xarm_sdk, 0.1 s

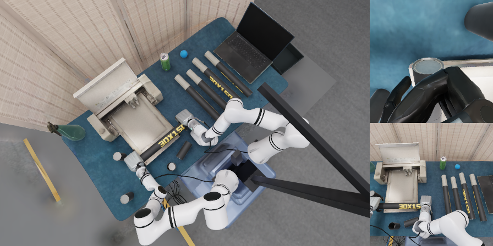R 371 63 69, -18 49 -85, 98 -2 -22, 48, tips -26 93 121, -37 133 139, -36 83 85, -46 84 66, -63 80 59. L 378 386 86, -1 -18 -98, 100 -4 0, 69, tips 8 83 128, 21 142 144, 23 80 81, 36 84 68, 53 80 60. Camera 188 199 1258, 15 -13 -98, -65 -76 0
right.set_servo_cartesian([370.6, 62.5, 69.1, -165.7, -28.5, 81.9])
right.set_gripper_position(415)
right.move_thumb(-26.2, 92.7, 120.6)
right.move_index(-37.4, 132.7, 138.6)
right.move_middle(-36.3, 83.4, 84.7)
right.move_ring(-46.3, 84.3, 66.0)
right.move_little(-63.0, 80.1, 58.7)
left.set_servo_cartesian([378.2, 386.1, 85.6, -179.8, 10.6, 87.6])
left.set_gripper_position(617)
left.move_thumb(8.1, 83.4, 128.2)
left.move_index(20.6, 141.8, 144.2)
left.move_middle(22.7, 80.0, 81.0)
left.move_ring(35.7, 83.7, 67.6)
left.move_little(52.9, 80.2, 60.4)

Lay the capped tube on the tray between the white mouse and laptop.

right.set_servo_cartesian([369.7, 62.0, 69.1, -164.2, -28.6, 80.9])
right.set_gripper_position(203)
right.move_thumb(-26.2, 92.7, 120.7)
right.move_index(-37.4, 132.9, 138.6)
left.set_servo_cartesian([365.5, 399.8, 111.0, -180.6, 18.1, 90.0])
left.set_gripper_position(760)
left.move_thumb(8.5, 79.8, 130.8)
left.move_index(20.2, 146.8, 143.9)
